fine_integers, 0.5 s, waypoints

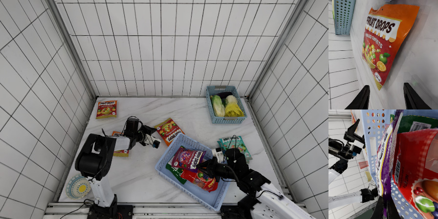R 175 -106 120, 34 79 -51, -30 -42 -85, 7. L 402 120 47, 51 -65 -57, -53 29 -80, 46. Camera -126 55 890, 65 0 -76, 0 -100 0
17484,-10623,12024,-20411,5433,-1807,685,40215,12003,4681,-11433,23581,-13481,4606

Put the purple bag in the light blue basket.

18504,-10063,11407,-19367,4557,-2828,0,40518,10950,4290,-7881,24464,-15022,4638
